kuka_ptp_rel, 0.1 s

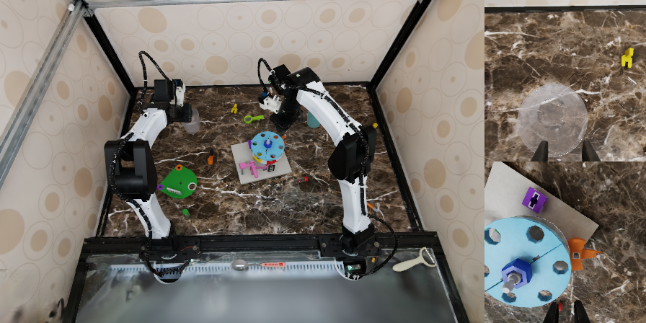R joints 29 125 125 -84 -3 -17, 386 -89 167, 8 10 -99, 71 -70 -2, 15. L joints 0 106 80 -26 9 2, 487 266 139, 60 -18 -78, -15 -98 11, 29. Camera -150 43 923, 47 1 -88, -2 -100 -2

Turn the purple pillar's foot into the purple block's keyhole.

R: PTP_REL {A1 -0.08, A2 -0.08, A3 -0.32, A4 0.38, A5 -0.16, A6 0.27}
R: GRIP(14.7)
L: PTP_REL {A1 1.02, A2 0.97, A3 1.45, A4 -0.94, A5 -0.05, A6 0.45}
L: GRIP(33.8)
